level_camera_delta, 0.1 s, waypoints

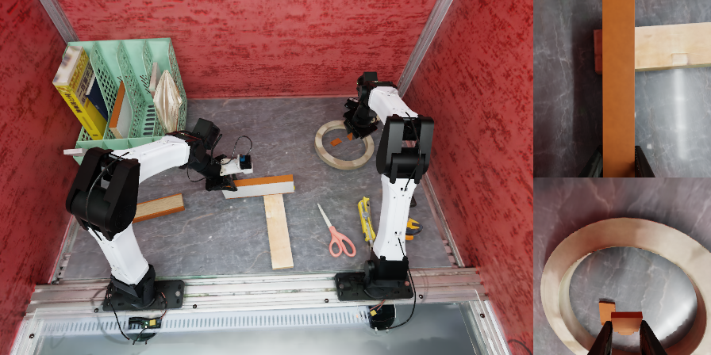R 309 787 676, 0 98 21, 53 18 -83, 20. L -92 775 462, 53 85 2, 4 -1 -100, 22. Camera 848, 1 85 53, 100 -1 0

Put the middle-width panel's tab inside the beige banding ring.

R508505505501497498497 L500500500499499500478
